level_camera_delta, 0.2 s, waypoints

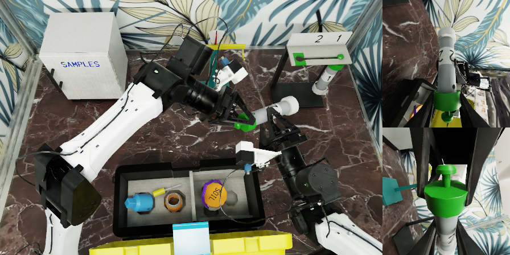R 177 591 331, -35 -17 92, 23 -97 -10, 32. L 120 580 310, 86 41 -28, 32 -89 -32, 42. Camera 843, 0 89 45, 100 0 0

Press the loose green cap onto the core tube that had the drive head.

R496498499500498499484 L500500500500500500478
